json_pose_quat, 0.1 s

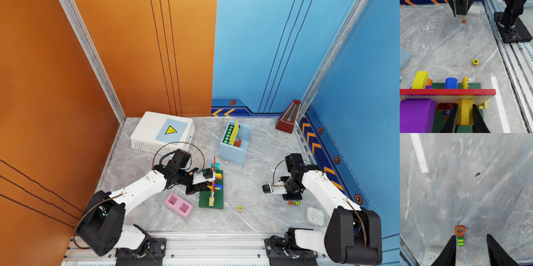R 202 -325 68, 6 -6 -100, 100 0 6, 40. L 204 30 145, -6 -81 -58, -100 7 0, 18. Camera -127 61 900, 64 0 -77, 0 -100 0
{"right": {"position": [0.202, -0.325, 0.068], "rotation": [0.042, 0.708, 0.705, -0.001], "gripper": 0.040}, "left": {"position": [0.204, 0.030, 0.145], "rotation": [0.335, 0.606, -0.651, 0.311], "gripper": 0.018}}

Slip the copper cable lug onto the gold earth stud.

{"right": {"position": [0.183, -0.341, 0.060], "rotation": [0.045, 0.702, 0.708, -0.052], "gripper": 0.041}, "left": {"gripper": 0.000}}
